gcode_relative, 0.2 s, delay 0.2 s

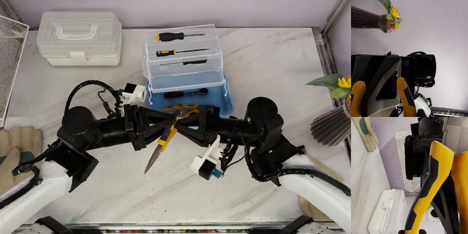R 246 -9 250, 15 98 -10, 12 8 99, 12. L 241 14 291, 19 -98 4, 12 6 99, 13. Camera 1 4 855, 41 0 -91, 0 -100 0

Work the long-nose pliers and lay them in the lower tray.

T1 G91 G1 X-4.8 Y1.1 Z-9.5 A3.5 B6.1 C-0.5 S0.0
T2 G91 G1 X0.3 Y1.5 Z10.0 A-3.4 B-6.4 C1.4 S0.0
